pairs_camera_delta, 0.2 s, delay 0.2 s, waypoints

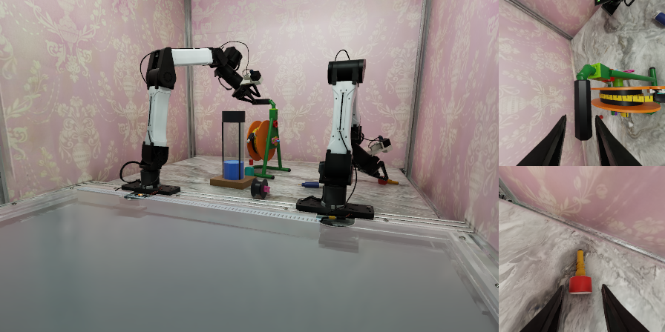R 487 37 1077, 76 61 21, 13 18 -98, 50. L 27 -288 1230, 75 56 36, -37 80 -46, 40. Camera 273, 0 -98 -19

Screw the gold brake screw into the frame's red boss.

R: position x=+6 y=+10 z=+5 rotation rx=+0.1 ry=-1.1 rz=+1.5 grip=-1 | L: position x=+8 y=+10 z=+7 rotation rx=-0.3 ry=-0.9 rz=-0.4 grip=+1
